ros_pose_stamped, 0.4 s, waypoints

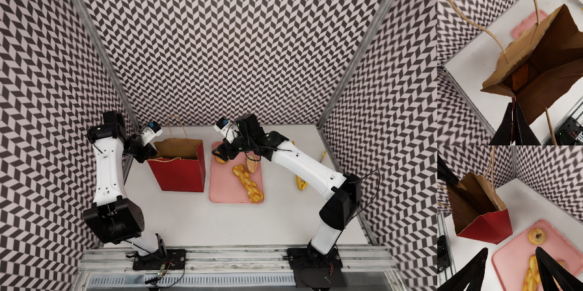R 356 60 270, 40 68 -61, 82 -57 -10, 76. L 332 324 270, 42 -37 -83, -69 -72 -2, 2. Camera -131 62 879, 63 1 -78, -1 -100 -1
right_pose: {position: {x: 0.3562, y: 0.0603, z: 0.2703}, orientation: {x: -0.806, y: -0.397, z: -0.367, w: 0.241}}
right_gripper: {position: 0.0761}
left_pose: {position: {x: 0.3324, y: 0.3239, z: 0.2702}, orientation: {x: 0.886, y: -0.360, z: 0.274, w: 0.098}}
left_gripper: {position: 0.0023}

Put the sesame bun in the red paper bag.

right_pose: {position: {x: 0.3820, y: -0.0187, z: 0.1900}, orientation: {x: -0.926, y: -0.223, z: -0.276, w: 0.127}}
right_gripper: {position: 0.0753}
left_pose: {position: {x: 0.3307, y: 0.3246, z: 0.2685}, orientation: {x: 0.889, y: -0.358, z: 0.268, w: 0.099}}
left_gripper: {position: 0.0006}
